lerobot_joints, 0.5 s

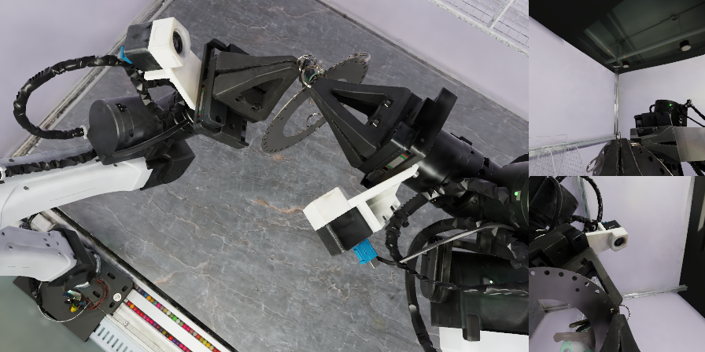R joints 30 102 98 16 -62 -72, 334 59 455, -4 99 11, 11 -11 99, 2. L joints -20 88 50 89 26 -30, 336 104 450, 39 -60 70, -85 -52 2, 1. Camera 169 7 769, 22 16 -96, 58 -81 0
{"right_j1.pos": 30.2, "right_j2.pos": 101.6, "right_j3.pos": 98.4, "right_j4.pos": 16.5, "right_j5.pos": -61.9, "right_j6.pos": -72.0, "right_grip.pos": 2, "left_j1.pos": -20.4, "left_j2.pos": 87.5, "left_j3.pos": 50.0, "left_j4.pos": 89.1, "left_j5.pos": 25.7, "left_j6.pos": -29.8, "left_grip.pos": 1}

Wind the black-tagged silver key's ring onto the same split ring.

{"right_j1.pos": 30.5, "right_j2.pos": 101.7, "right_j3.pos": 97.8, "right_j4.pos": 16.7, "right_j5.pos": -60.4, "right_j6.pos": -71.0, "right_grip.pos": 0, "left_j1.pos": -20.5, "left_j2.pos": 88.2, "left_j3.pos": 49.5, "left_j4.pos": 89.5, "left_j5.pos": 24.6, "left_j6.pos": -30.7, "left_grip.pos": 0}
